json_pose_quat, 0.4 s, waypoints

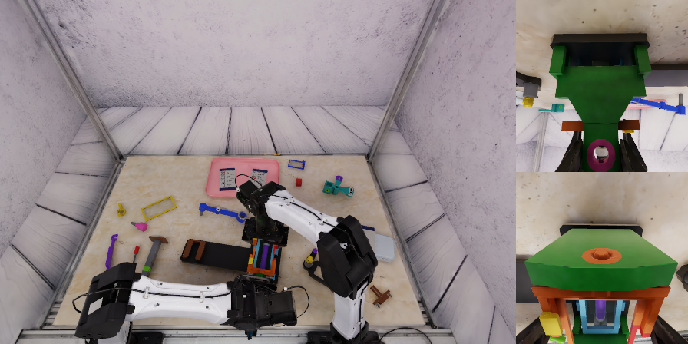R 269 -90 100, 0 -1 -100, -17 -99 1, 82. L 146 -68 118, 69 -12 -71, 17 99 0, 30. Camera -133 -67 892, 66 0 -75, 0 -100 0
{"right": {"position": [0.269, -0.090, 0.100], "rotation": [0.005, 0.996, -0.085, 0.001], "gripper": 0.082}, "left": {"position": [0.146, -0.068, 0.118], "rotation": [0.378, 0.080, 0.922, -0.030], "gripper": 0.030}}

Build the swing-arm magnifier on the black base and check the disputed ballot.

{"right": {"position": [0.269, -0.090, 0.101], "rotation": [0.004, 0.996, -0.085, 0.002], "gripper": 0.079}, "left": {"position": [0.146, -0.070, 0.105], "rotation": [0.377, 0.080, 0.922, -0.033], "gripper": 0.026}}
